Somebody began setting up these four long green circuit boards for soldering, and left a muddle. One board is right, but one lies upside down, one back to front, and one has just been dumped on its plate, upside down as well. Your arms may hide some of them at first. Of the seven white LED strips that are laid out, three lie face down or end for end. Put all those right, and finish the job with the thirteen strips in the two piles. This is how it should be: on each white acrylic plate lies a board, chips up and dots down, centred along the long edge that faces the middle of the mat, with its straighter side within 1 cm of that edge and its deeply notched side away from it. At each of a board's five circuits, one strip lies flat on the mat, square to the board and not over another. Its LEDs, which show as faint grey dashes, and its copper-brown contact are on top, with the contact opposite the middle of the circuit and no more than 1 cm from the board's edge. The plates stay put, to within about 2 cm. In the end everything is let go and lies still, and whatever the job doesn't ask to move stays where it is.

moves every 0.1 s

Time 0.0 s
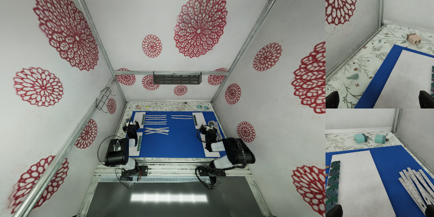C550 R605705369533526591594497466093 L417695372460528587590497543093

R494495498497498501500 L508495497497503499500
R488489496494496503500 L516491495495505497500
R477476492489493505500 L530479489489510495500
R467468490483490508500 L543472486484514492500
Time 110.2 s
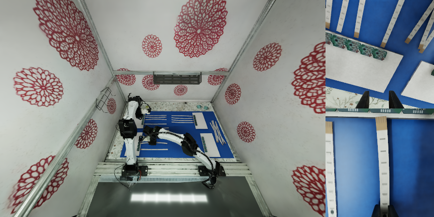C550 R468723327472596501503500600008 L441693380502600498535497406023

R502496507
R502496507
R502496506
R502497505
R502498504
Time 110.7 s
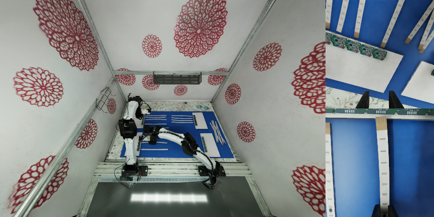C550 R468722328471596501503500600008 L441693380502600498535497406023

R502499503
R503502502
R502503500
R501503499
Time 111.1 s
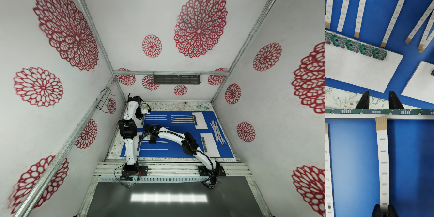C550 R468722329471596501504500600008 L441693380502600498535497406023

R500503499
R500503500
R500503500
R500503500
R500502500
R500502500
R500503500
R500502500
R500502500
R500500499
R501498500
R502492500
R504488499
R505487498
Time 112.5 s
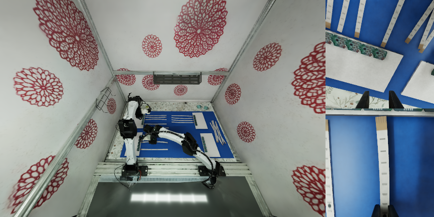C550 R469722329472596500503501600008 L441693380502600498535497406023

R506486498
R503489496
R501492494501499502500
R497493495
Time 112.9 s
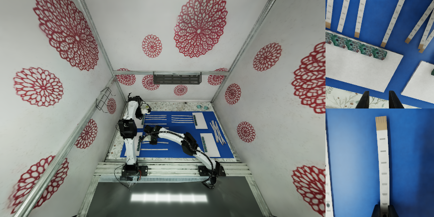C550 R470724328475597499504502600008 L441693380502600498535497406023

R493492497502499504500
R491489499502499504500
R492490499502500503500
R493490499501500503500
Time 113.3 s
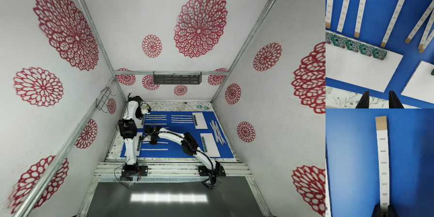C550 R470724328473596500503501600008 L441693380502600498535497406023

R494491499
R496493498
R496494498
R496494498
R496494498
R496494498
R497494499
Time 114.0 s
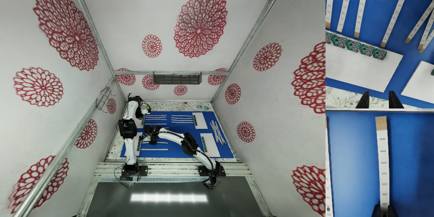C550 R469724328472596500503501600008 L441693380502600498535497406023

R498494500
R498495501
R499495501
R499495501
R499495501
R500495501
R500495501
R500496501
R500496500
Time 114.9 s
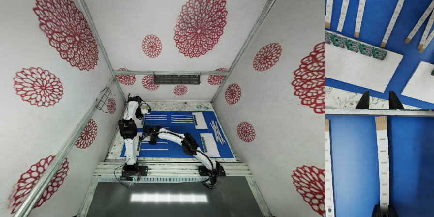C550 R468724328472596500503501600008 L441693380502600498535497406023

R500497500
R500498500
hold
hold
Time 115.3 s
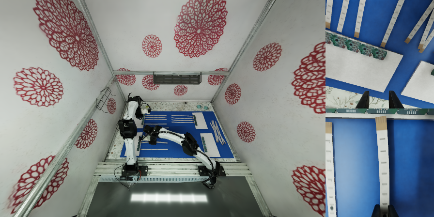C550 R468722328471596501503500600008 L441693380502600498535497406023

hold
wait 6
R501501500500500499515
R500501500500500499515
R501501500500500499510
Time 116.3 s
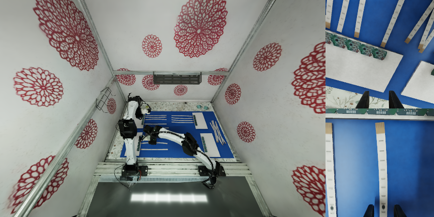C550 R468722328471596501503500600022 L441693380502600498535497406023

R501502500
R502499500500500499500
R502495500500500500500
R502485502501501502500
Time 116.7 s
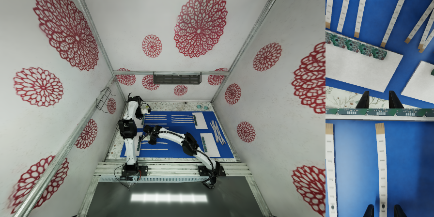C550 R468722328471596501503500600023 L441693380502600498535497406023

R502475504502501503500
R516471505502506503500
R531470506501510502500
R556480509500518500500 L510503505502502496500
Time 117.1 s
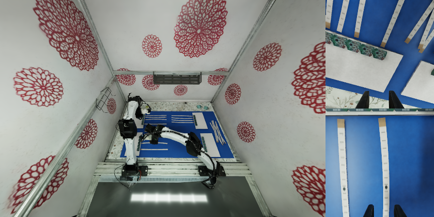C550 R474715327470595502508501600023 L441693380502600498535497406023

R570488517501524499500 L520506510503503493500
R578497521501528497500 L542513521506507486500
R577498522502529498500 L561518531509511480500
R576499521502529498500 L576525538510515475500
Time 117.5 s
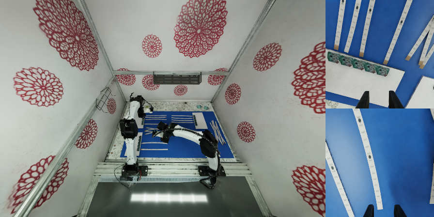C550 R500712330476597507534502594023 L451694385513599504529500404023

R578499519501529498500 L582532542510516472500
R579499518500529497500 L579533544510516472500
R580500517500529497500 L575527545511516472500
R582502515499529496500 L563517540511513475500
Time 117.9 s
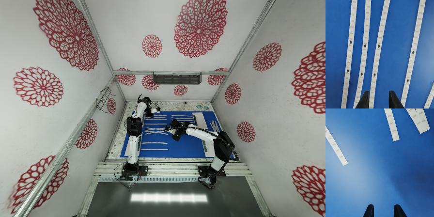C550 R525710335481597512561502579023 L472703394537593506514501401023

R584503513498528495500 L553512533510511479500
R585503512497528495500 L537507521506508485500
R587504509496527494500 L525505516504506489500
R588505506495526494500 L516505510503504492500
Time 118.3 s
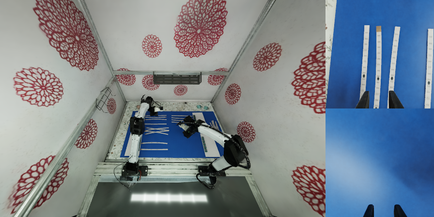C550 R551709340487598516583502556023 L482704400549587509508506400023

R588506503494525494500 L510506506501503494500
R587506502493524495500 L508508504500502496500
R586506501492523495500 L507508503500502497500
R585505500491522495500 L506509503500502497500
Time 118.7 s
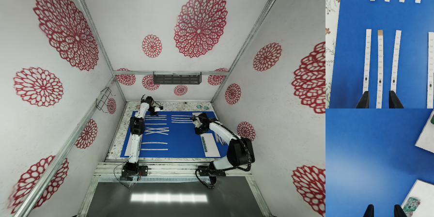C550 R575709345493599516595502530023 L483704400551586509507507400023

R584504499491521496500 L506509503500502497500
R583503502491521497500 L505509503
R583504504491521497500 L504507502
R578505503490519498500 L502502502
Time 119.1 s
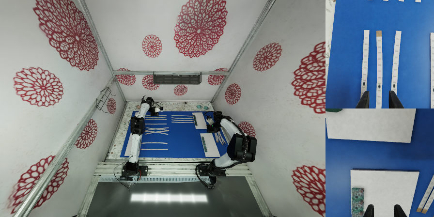C550 R603708348499599512600501500023 L483707401552585507506505400023

R574505501490518499500 L502496502
R558506498491514499500 L501495502
R546506496491511500500 L501496501
R526507493492506500500 L500497500
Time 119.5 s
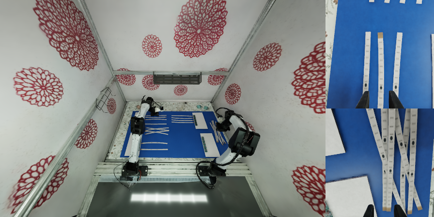C550 R626707351502600507597499477023 L484707401553584508505506400023

R513507493493502501500 L500498500
R505508491494500501500
R502508492494499501500
R501508494495499500500
